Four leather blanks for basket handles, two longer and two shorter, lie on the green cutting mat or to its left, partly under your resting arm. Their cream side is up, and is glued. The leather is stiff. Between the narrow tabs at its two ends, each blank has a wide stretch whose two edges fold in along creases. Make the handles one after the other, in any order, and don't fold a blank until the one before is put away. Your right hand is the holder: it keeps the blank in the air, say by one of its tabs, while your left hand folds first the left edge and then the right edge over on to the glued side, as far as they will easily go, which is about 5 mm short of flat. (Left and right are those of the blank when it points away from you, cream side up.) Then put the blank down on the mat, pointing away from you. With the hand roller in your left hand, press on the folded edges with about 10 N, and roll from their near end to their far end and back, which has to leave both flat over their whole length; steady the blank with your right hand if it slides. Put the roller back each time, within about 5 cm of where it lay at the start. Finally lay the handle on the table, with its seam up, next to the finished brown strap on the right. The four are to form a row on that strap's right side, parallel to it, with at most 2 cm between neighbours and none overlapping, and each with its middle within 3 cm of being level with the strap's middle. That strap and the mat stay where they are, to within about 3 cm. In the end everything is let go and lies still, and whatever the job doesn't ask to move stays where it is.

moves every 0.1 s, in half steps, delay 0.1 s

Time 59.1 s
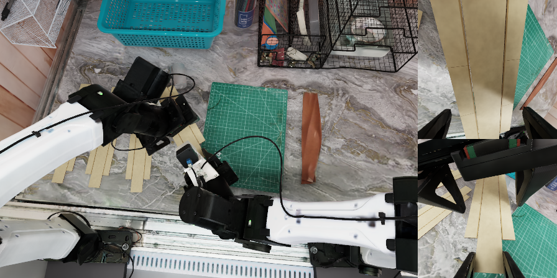C569 R493657301462545581585482550029 L483657317542588523577452542085

R490496497480500544490 L523480516525506464500
R490496497480500544490 L525476516525506464500
R490494497480498544490 L525472516523506464500
R492494499481500542490 L532462517521506466500
R494496501483500538490 L534454519519504468500
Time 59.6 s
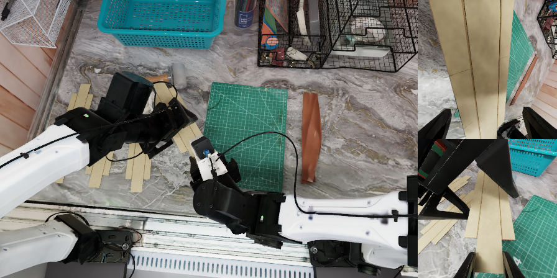C569 R493657301452544576586507550029 L484657317557577531567436536085

R492496499486500529490 L538448521516504475500
R492494499490500521490 L538444521514502479500
R492492499493500515490 L532454517509502487500
R494494501497500510490 L529454516507502491500
R498498502500500502490 L523462512506502497500
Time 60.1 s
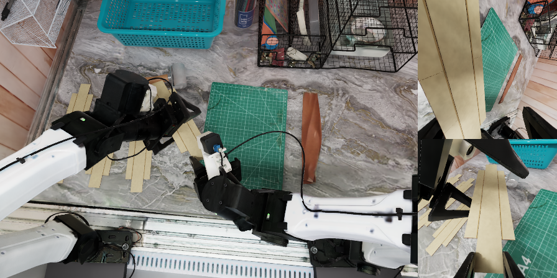C569 R493656301448543574585519549029 L487652320562570534562429534086

R502504502503500494490 L521474506502504502500
R504508500508500481490 L518482504497504508500
R504508502512502473490 L518486504493504515500
R506508501517502464490 L516492505492504521500
R504508500521502458490 L514498503490504525500
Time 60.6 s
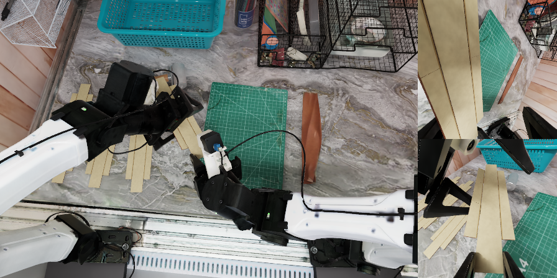C569 R493655302451542576587513548029 L488650321557576532566435537086

R502512500522502452490 L514506501488504527500
R502514500522500448490 L512512501486504529500
R500514500522500448490 L512514501487504531500
R502512498522500448490 L514514501487504531500
R500512498524500448490 L512514501487504531500
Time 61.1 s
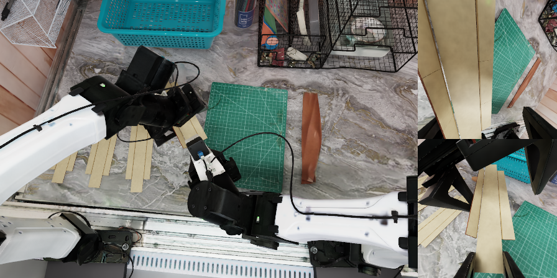C569 R493655303462542582587486547029 L489652321542588523577452543086

R500512498524500448490 L512516499486504529500
R498510498524500448490 L510516499486502529500
R498508496524500448490 L510516499487502531500
R498508496524500448490 L510516499485502531500
R498506496524500448490 L510516499485502531500
